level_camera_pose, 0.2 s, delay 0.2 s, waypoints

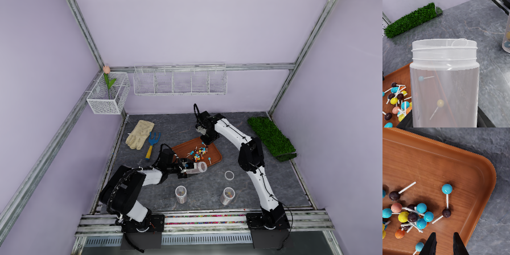R 103 830 559, -7 99 11, 76 -2 65, 21. L 19 812 377, 90 39 18, 5 32 -95, 55. Camera 894, 0 77 64, 100 0 0
R526708390493599511576498565021 L505703344590539518505532405055

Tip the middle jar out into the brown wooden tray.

R526709390493599511574498567021 L505703344590540518506531405040
